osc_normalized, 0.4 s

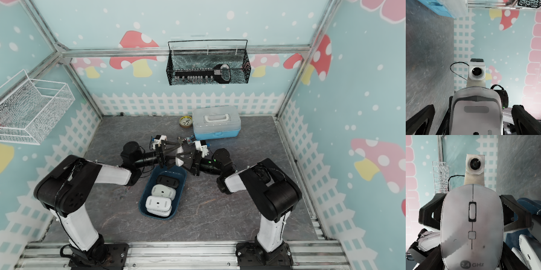R 316 13 172, 24 97 -1, -2 -1 -100, 59. L 355 28 168, 27 -96 -2, 4 -1 100, 92. Camera -53 -78 797, 63 0 -78, 0 -100 0

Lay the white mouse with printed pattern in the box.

[0.004, 0.002, 0.000, 0.005, 0.009, 0.000, 0.62, -0.004, 0.001, 0.002, 0.000, 0.000, 0.000, -1.00]
